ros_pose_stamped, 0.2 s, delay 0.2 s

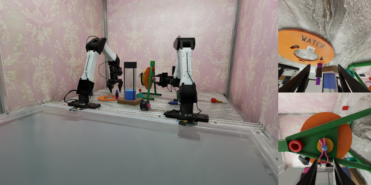R 350 -50 148, 31 95 -1, -2 0 -100, 36. L 295 243 49, -27 -24 -93, 74 -67 -4, 67. Camera -796 -343 273, 92 33 -19, 34 -94 0
right_pose: {position: {x: 0.3499, y: -0.0495, z: 0.1481}, orientation: {x: -0.700, y: 0.118, z: -0.101, w: 0.697}}
right_gripper: {position: 0.0365}
left_pose: {position: {x: 0.2952, y: 0.2427, z: 0.0490}, orientation: {x: 0.897, y: 0.402, z: -0.175, w: 0.057}}
left_gripper: {position: 0.0674}

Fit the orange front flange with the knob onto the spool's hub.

right_gripper: {position: 0.0368}
left_pose: {position: {x: 0.2947, y: 0.2346, z: 0.0297}, orientation: {x: 0.898, y: 0.402, z: -0.169, w: 0.065}}
left_gripper: {position: 0.0669}
